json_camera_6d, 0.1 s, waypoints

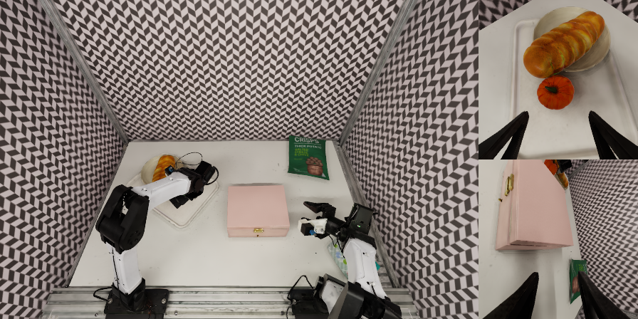R 242 189 815, -61 -24 76, 9 -97 -24, 55. L -242 134 943, -49 18 85, 64 -59 49, 87. Camera 894, -1 -63 -78
{"right": {"position": [0.242, 0.189, 0.815], "rotation": [-0.790, 0.075, -0.609, 0.089, -0.968, -0.235], "gripper": 0.055}, "left": {"position": [-0.242, 0.134, 0.943], "rotation": [-0.591, -0.788, -0.173, 0.642, -0.589, 0.492], "gripper": 0.087}}

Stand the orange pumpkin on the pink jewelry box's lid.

{"right": {"position": [0.242, 0.188, 0.814], "rotation": [-0.789, 0.083, -0.608, 0.083, -0.967, -0.239], "gripper": 0.054}, "left": {"position": [-0.247, 0.132, 0.953], "rotation": [-0.585, -0.793, -0.170, 0.644, -0.581, 0.497], "gripper": 0.087}}
